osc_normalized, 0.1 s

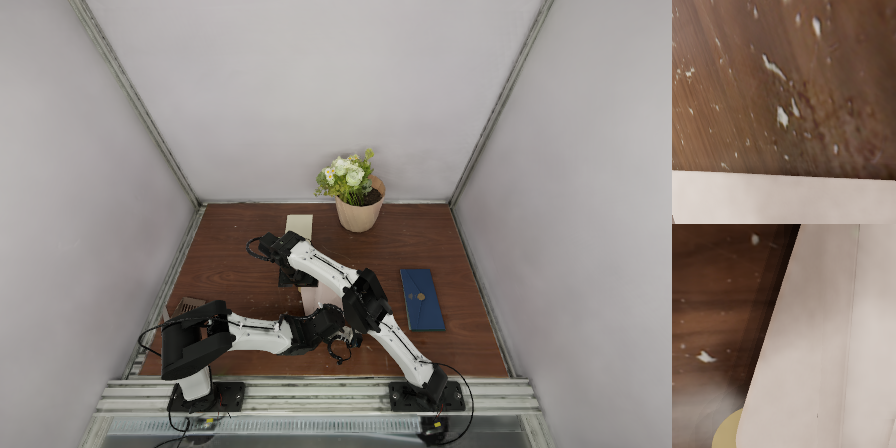R 314 54 78, 12 -12 -99, -5 -99 11, 80. L 223 -57 34, 61 -38 -69, -62 32 -72, 23. Camera -107 -60 903, 63 0 -77, 0 -100 -1

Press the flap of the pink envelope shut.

[0.001, 0.001, 0.005, 0.000, 0.000, 0.000, -0.76, 0.000, 0.000, 0.000, 0.000, 0.000, 0.000, 0.48]
